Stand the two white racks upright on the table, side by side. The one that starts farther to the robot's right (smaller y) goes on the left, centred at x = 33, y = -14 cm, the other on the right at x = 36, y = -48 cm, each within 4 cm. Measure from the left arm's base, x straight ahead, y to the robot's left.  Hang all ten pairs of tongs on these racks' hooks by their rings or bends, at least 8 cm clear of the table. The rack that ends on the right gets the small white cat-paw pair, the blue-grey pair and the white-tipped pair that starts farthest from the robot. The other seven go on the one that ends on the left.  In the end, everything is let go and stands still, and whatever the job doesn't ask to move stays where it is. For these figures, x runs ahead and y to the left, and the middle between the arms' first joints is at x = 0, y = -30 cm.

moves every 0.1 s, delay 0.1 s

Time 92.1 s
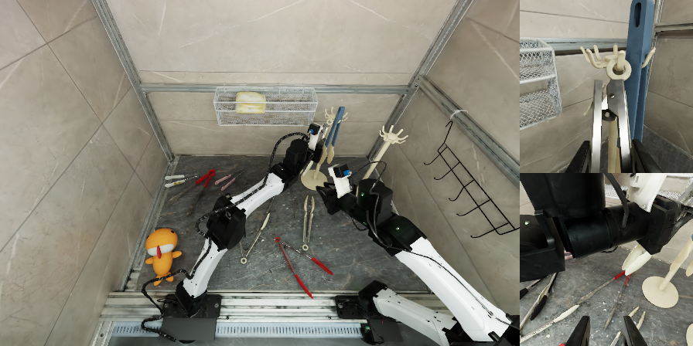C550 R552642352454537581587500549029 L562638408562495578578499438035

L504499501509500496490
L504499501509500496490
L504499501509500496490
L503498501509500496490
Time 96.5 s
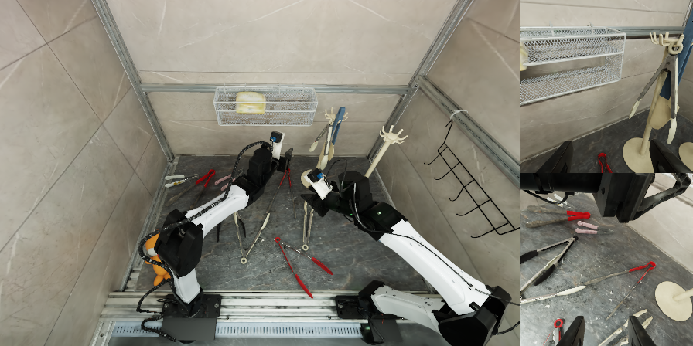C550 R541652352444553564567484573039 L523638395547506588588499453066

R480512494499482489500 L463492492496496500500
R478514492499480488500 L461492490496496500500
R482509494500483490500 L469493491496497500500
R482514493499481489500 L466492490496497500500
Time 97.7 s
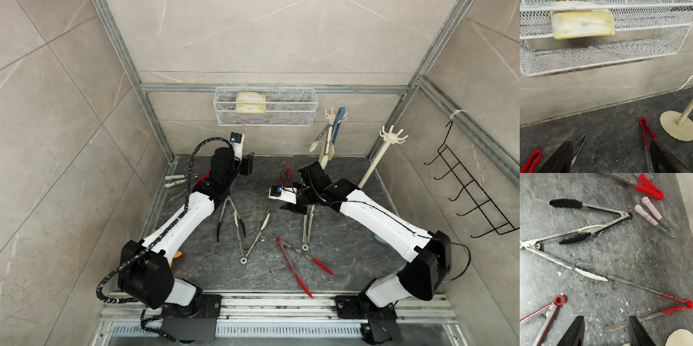C550 R521670352443578528507471596039 L486641390529524593596499471066

R482529486497472486500 L471498487496498501500
R483530485496472486500 L473498487497498500500
R484530485496472486500 L475499487497498501500
R485531484496472487500 L477499488498498501500
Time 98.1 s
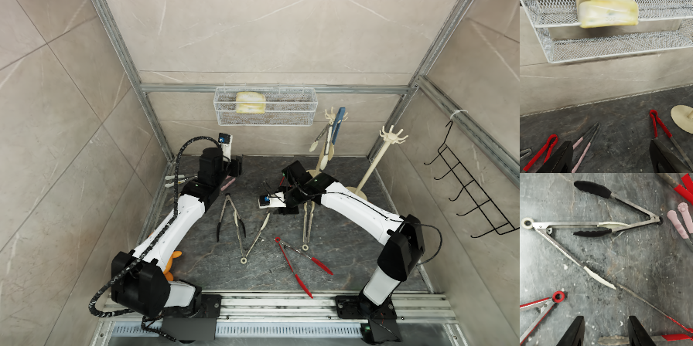C550 R514679351450585514480473594039 L476642388523530593597499476066

R487532483495472487500 L479497488498499501500
R488533482495473486500 L480496489499499501500
R489533482495473486500 L482496489499499501500
R491535482495473485500 L485496490
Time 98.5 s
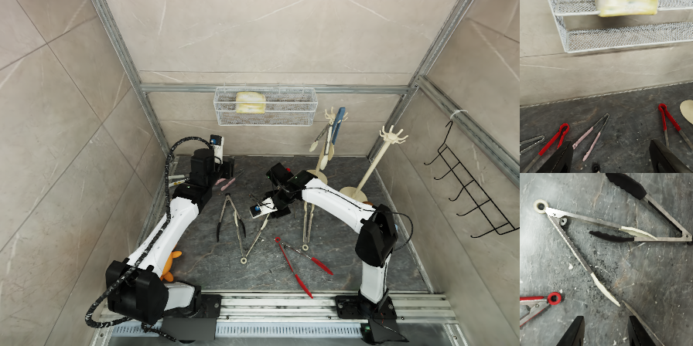C550 R507688350459591502454478586039 L469643386519534592598499480066

R494535483496473485500 L486496490500500500500
R498534484496474485500 L489495492
R501531484496477486500 L492493492501500500500
R504526485496480487500 L495492493
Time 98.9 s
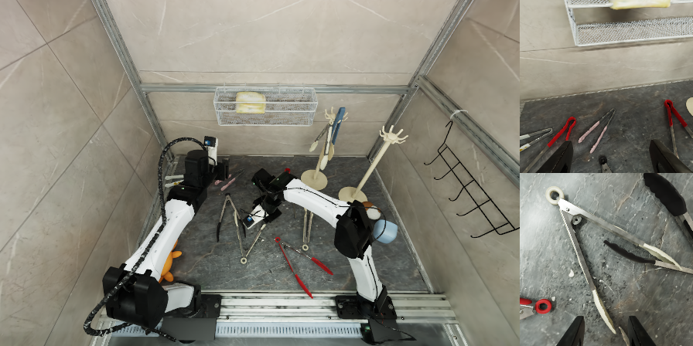C550 R501698348469595492432484572039 L464645385517536592598499482066

R507518486496486489500 L497492494
R508515487496488490500 L497492495
R508514488495490491500 L498491495
R507515488495490491500 L498491495
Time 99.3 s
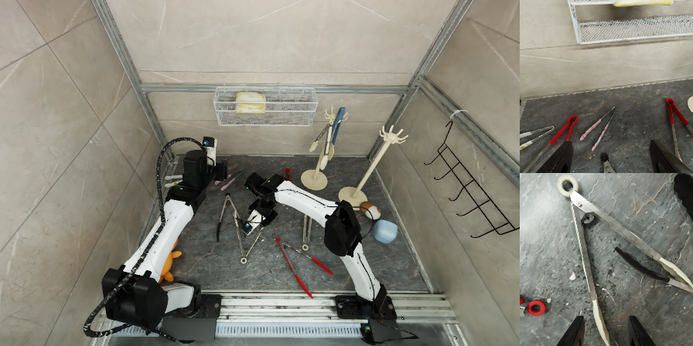C550 R500703346477597489422488562039 L463645384516537591598500483066

R508516487495491491500 L499491495503501500500
R508516487495491491500 L498491495503501500500
R508514487495491491500 L499492496
R507514488495491492500 L499494498
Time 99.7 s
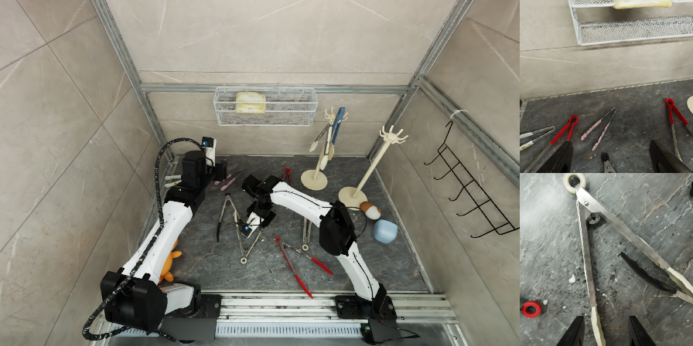C550 R499706346481597488418491556039 L463644383517536592598500482066

R509512488495493492500 L500498500
R511509488495496493500
R511507490495497493500
R510506490495498494500
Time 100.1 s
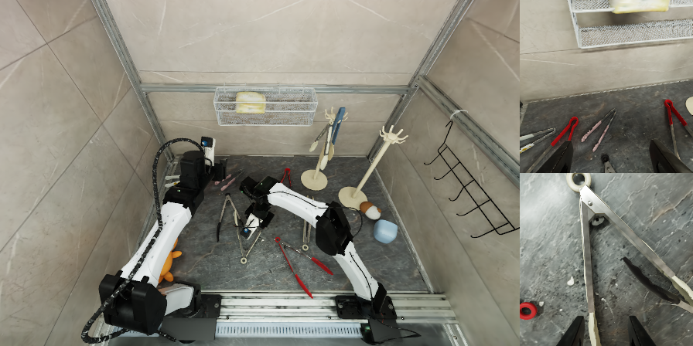C550 R498708345483598487415492552039 L463643383517535592598500481066

R510506490495498494500
R510506490495498494500
R509506491496498495500
R507504493497499496500
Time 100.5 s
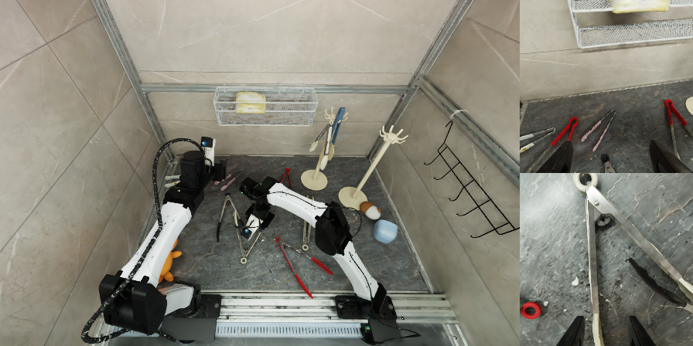C550 R499708344486598485414495551039 L463643383517535592598500481066

R504501495498499497500
R503501497
hold
hold
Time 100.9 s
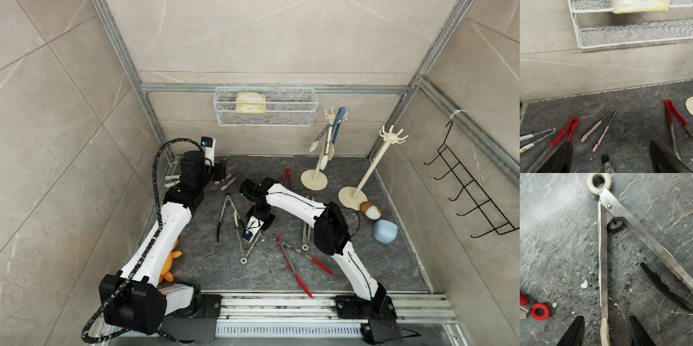C550 R501709342489598482414499550039 L463643383517535592598500481066

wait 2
R498511499
R497520497500499501500
R496526495
R495524496
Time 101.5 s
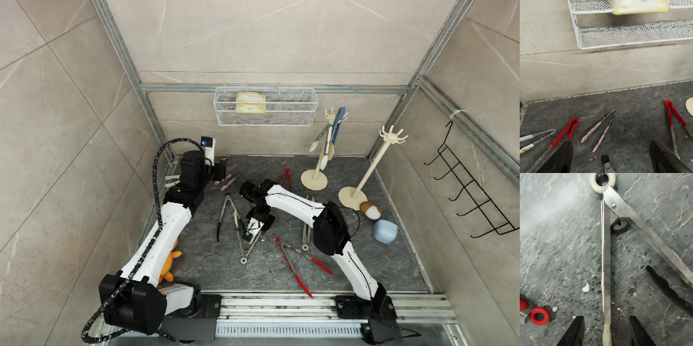C550 R501712341490598481413501550039 L463642383517534592598500481066

R493520499502499503500
R493517501502500503500
R494515501
R494512501
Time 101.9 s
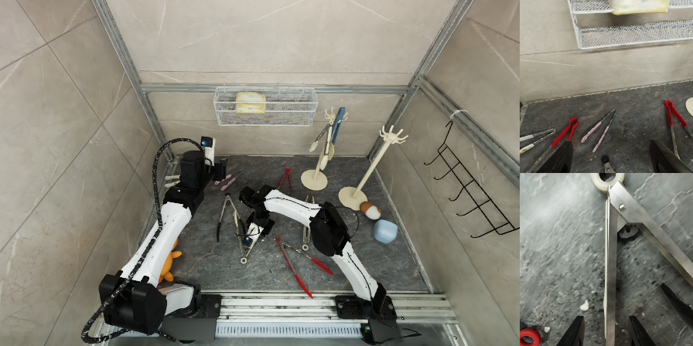C550 R501718340490598482413501549039 L463642383517534592598500481066

R496513500
R497514500
R498515499
R498512500
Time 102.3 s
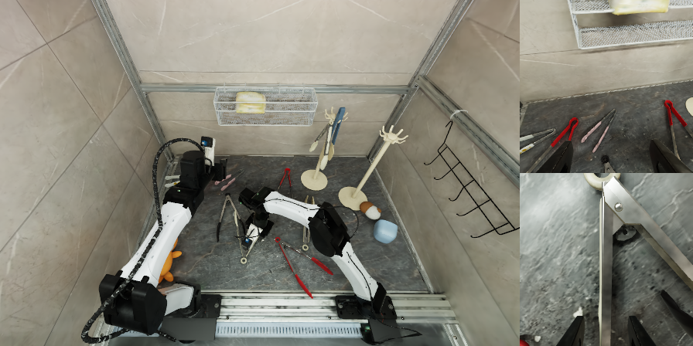C550 R500720340489598483412499548039 L463643383517534592598500481066

R498510499
R498507500
R499506499
R499506499
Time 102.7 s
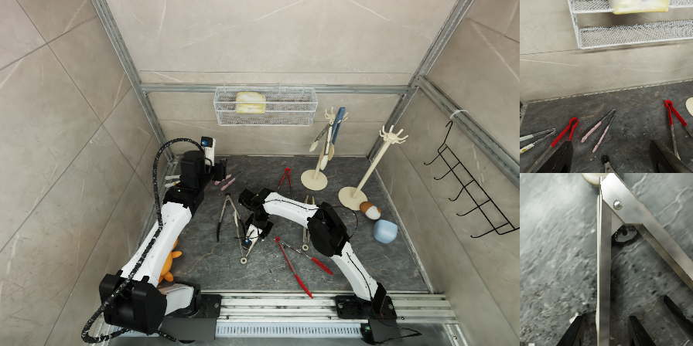C550 R499722340489598483412498548039 L463643383517535592598500481066

R500505499
R499504499
R499503500
R499502500
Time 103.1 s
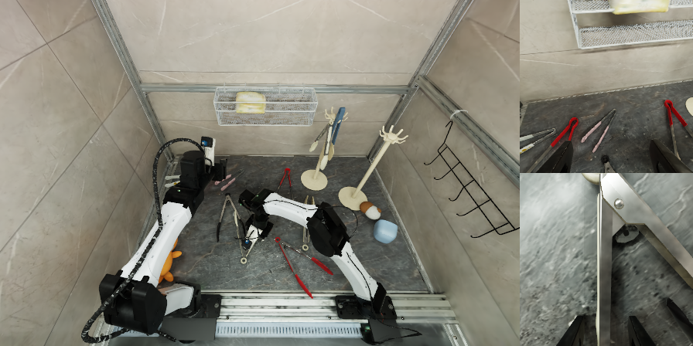C550 R499722340489598483413499548039 L463643383517535592598500481066

R499501499499500500461
R499500499499500500461
R499500500499500500483
hold
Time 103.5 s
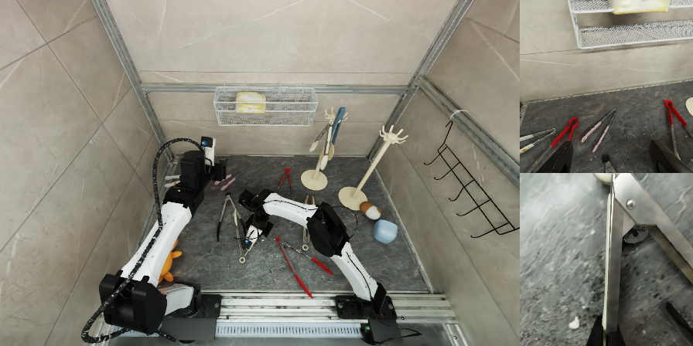C550 R499723340489598483413499549005 L463643383517535592598500481066

hold
hold
R495499496
R491499492
R490487490
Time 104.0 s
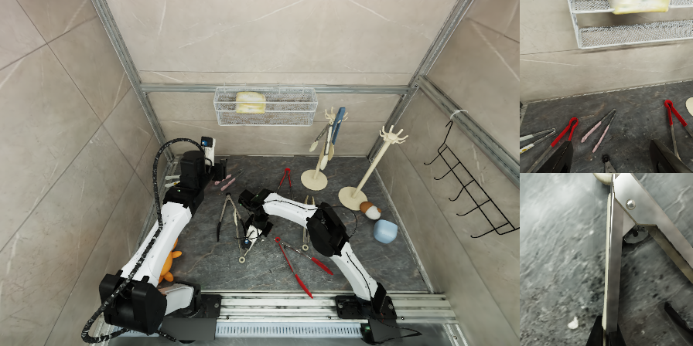C550 R499723340489598483413499549005 L463643383517535592598500481066

R490476489
R494459492500502501496
R498444497501504502496
R500441495502511503496
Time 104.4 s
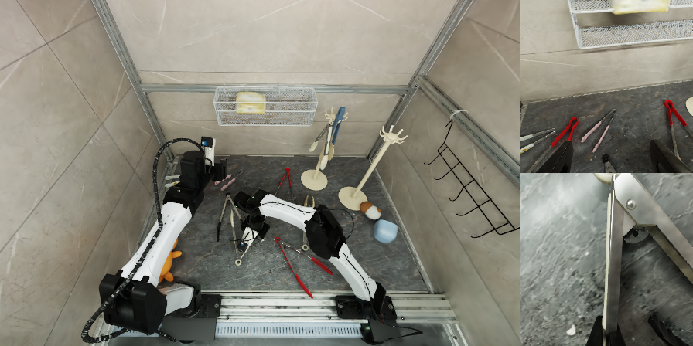C550 R496719337490598482413500549005 L463643383517535592598500481066

R499439490504518504496
R498446483505523504496
R495453479505526504496
R492465478505527503496
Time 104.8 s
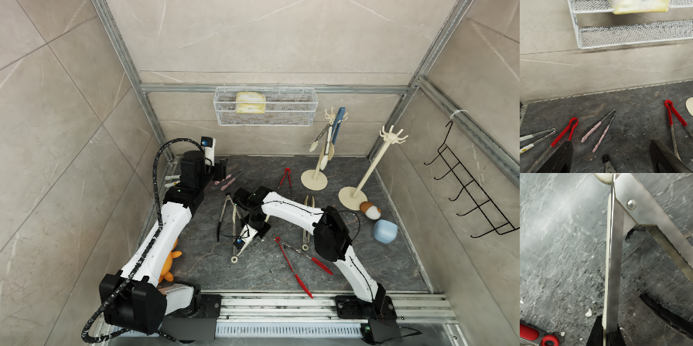C550 R496709333488598484421501562005 L463643383517535592598500481066

R490474481505528503496
R490478481505529504496
R490477481505530505496
R488474481506530506496
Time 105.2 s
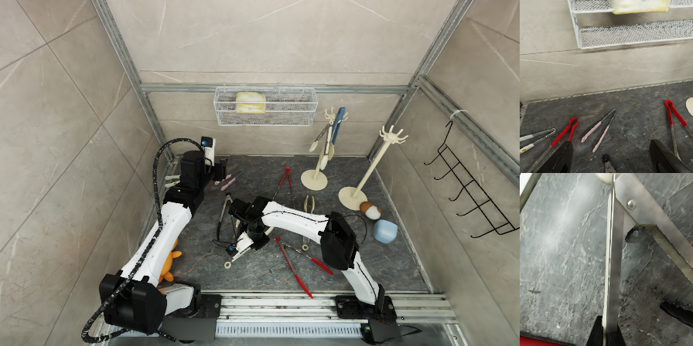C550 R495708323490599487439504579005 L463643383517535592598500481066

R486473482506531507496
R487475482506531508496
R488477482506531508496
R488480484506531508496
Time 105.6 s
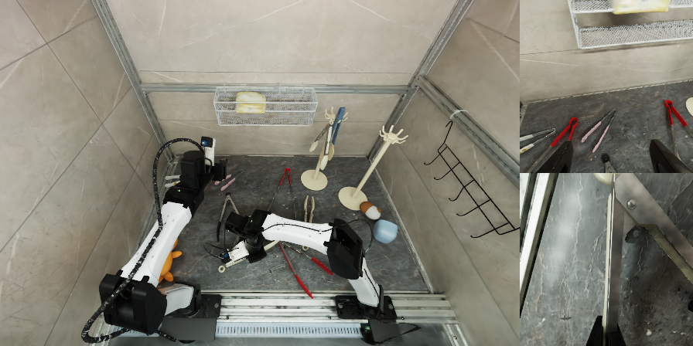C550 R493708313489599492462503592005 L463643383517535592598500481066

R486482486506531509496
R486488490505531509496
R486492493505531510496
R485499499505529510496
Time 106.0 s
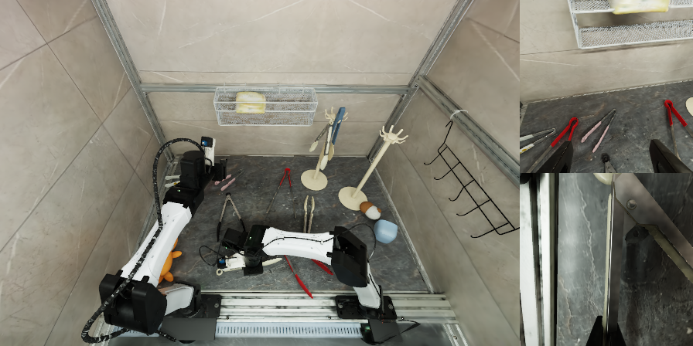C550 R493711305489599496488503599005 L463643383517535592598500481066

R484502504505525510496
R483496508505519511496
R484498510505512510496
R486501510505507509496
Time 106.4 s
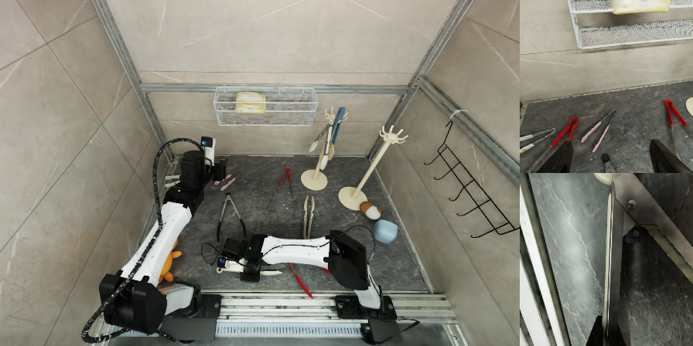C550 R492717303487599499509502600005 L463643383517535592598500481066

R487503509505504507496
R488503508505502506496
R489502508505501506496
R491501508505501506496
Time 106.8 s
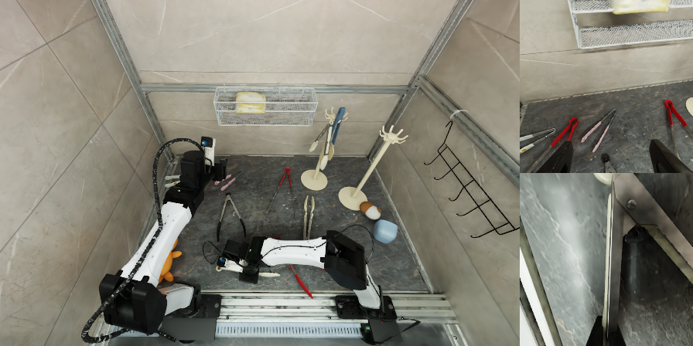C550 R490720303485599500513502599005 L463643383517535592598500481066

R491500508504501505496
R491500507504501505496
R493502507504501504496
R495502506504501503496
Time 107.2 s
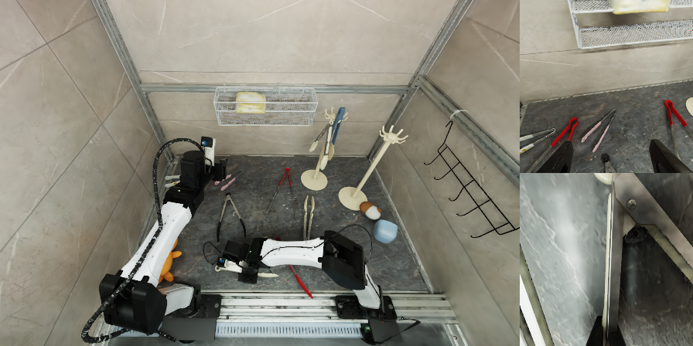C550 R489722304482598501513501599005 L463643383517535592598500481066

R497501505503501502496
R498500505503501501496
R499500504
R499500504
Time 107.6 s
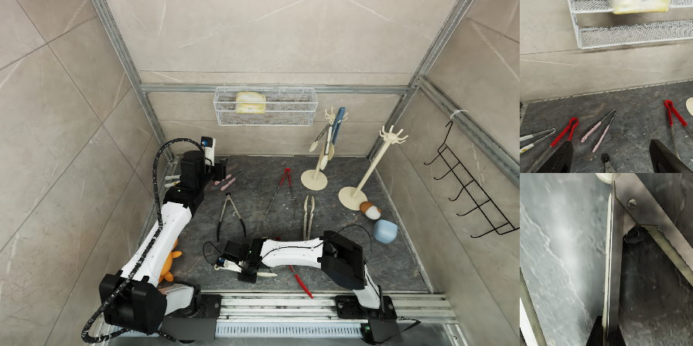C550 R488722305481598503514500599005 L463643383517535592598500481066

R499499503
R500499503
R500499502
hold
hold
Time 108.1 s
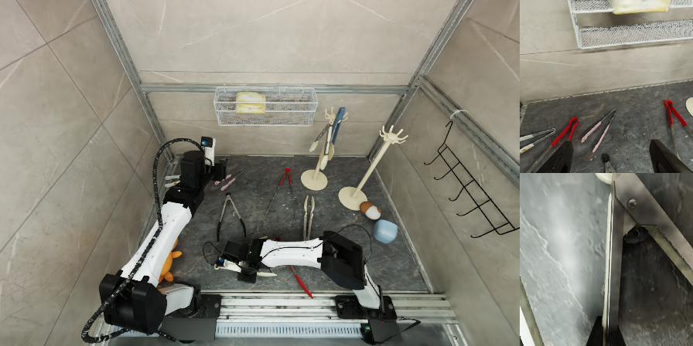C550 R488723305480598504514499599005 L463643383517535592598500481066

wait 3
R501499501500500500529
R501499500500500500529
R501499500500499500521
R500499498
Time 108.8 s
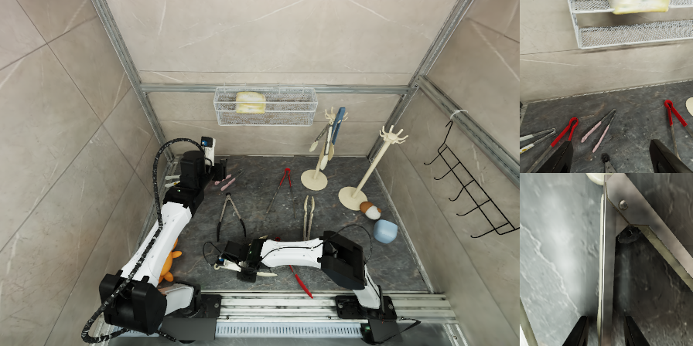C550 R488722306481598506515497599032 L463643383517535592598500481066

R500499497
R500500497
R500499498
R500499498
R500499498
R499499498
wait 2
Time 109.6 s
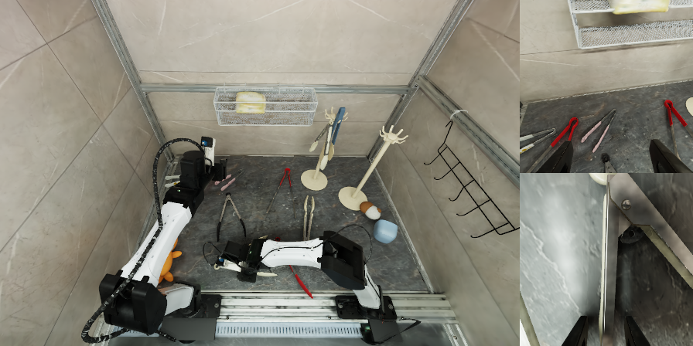C550 R488723306480598505514498599033 L463643383517535592598500481066

hold
R501484501 L500500500500500500513
R502469501 L499500500500500500513
R501470501 L499500500500500500507
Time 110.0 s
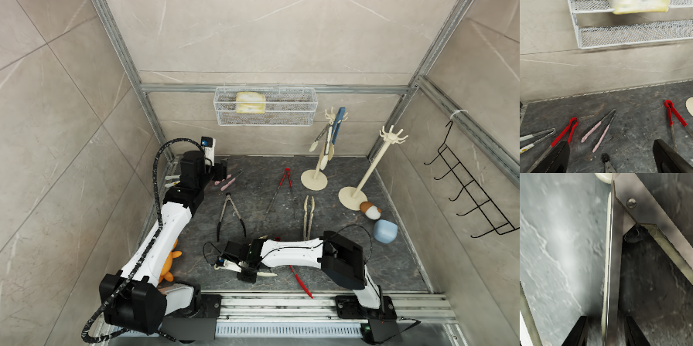C550 R489722305482598504514499599033 L463643383517535592598500481075

R499457504503503505500
R499448508506506509500
R499455508505506509500
R507460516509511511500
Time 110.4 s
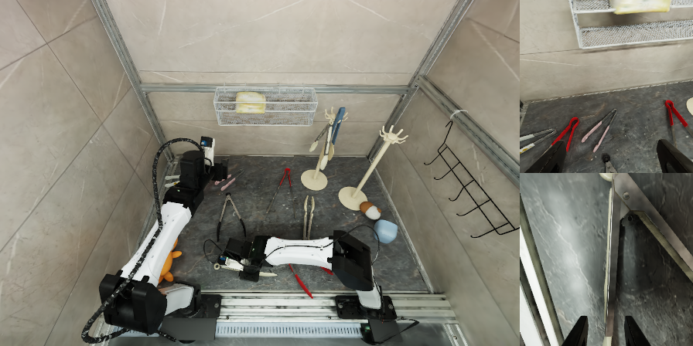C550 R490713304480598504514499599033 L462643383517535592598500482078

R517470524511516512500
R526477532512519512500
R522474542514520514500
R516473546514519515500
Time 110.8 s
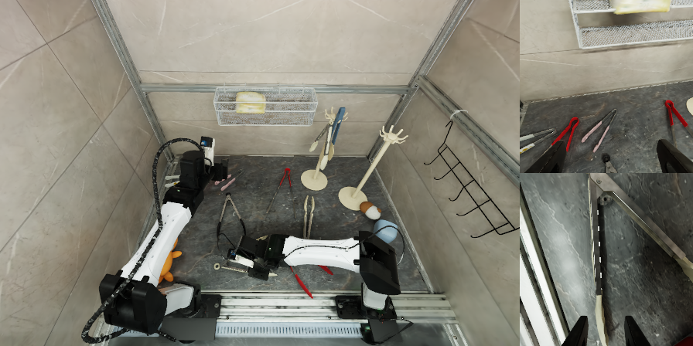C550 R499707307475596512524494597033 L462643383517535592598500482078

R516475545515518515500
R519477544514517514500
R522477544514517514500
R512478536512514512500
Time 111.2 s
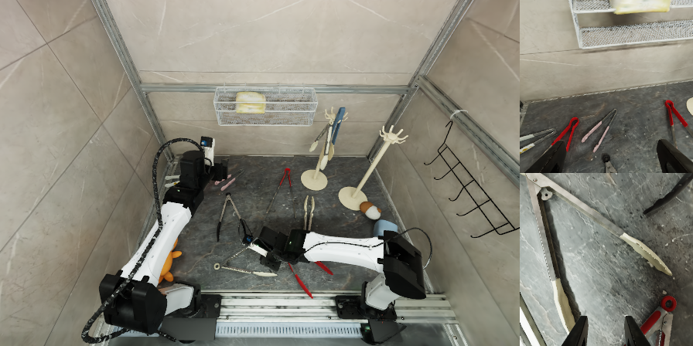C550 R509704317470592524539488591033 L463643383517535592598500482078

R512478536513514512500
R515479537513514512500
R524480541513516512500
R517479536512513511500
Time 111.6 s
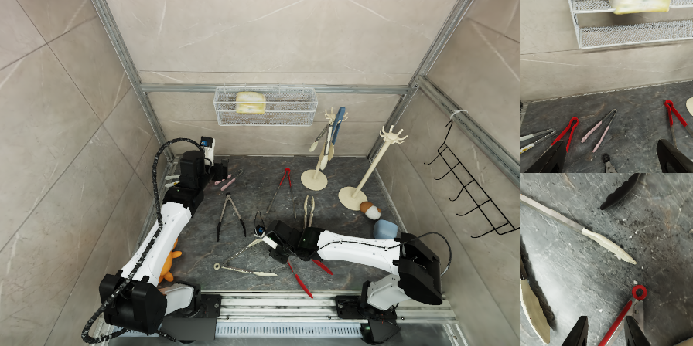C550 R517702325467588534549485586033 L463643383517535592598500482078

R515478536513513511500
R518479536514513511500
R527479541514515511500
R519479535513512510500
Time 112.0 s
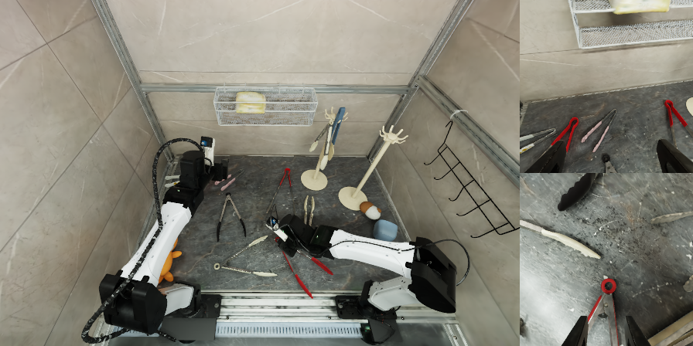C550 R525701332466584543560483578033 L463643383517535592598500482078

R518477535514511510500
R520477535515511510500
R529478538516514510500
R520477533514511509500
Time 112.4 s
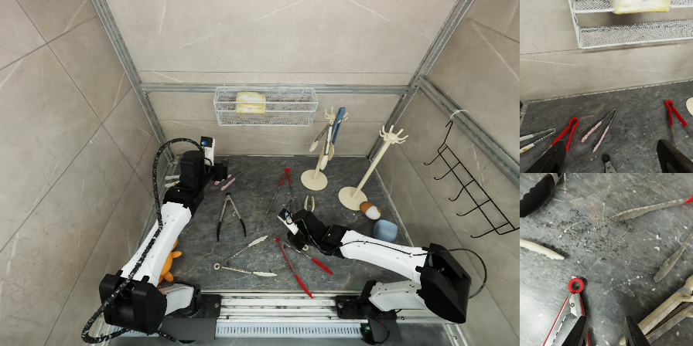C550 R534699340467578553569482570033 L463643383517535592598500482078

R520476533515511509500
R523476534515512509500
R532476536516514510500
R523476530514511509500
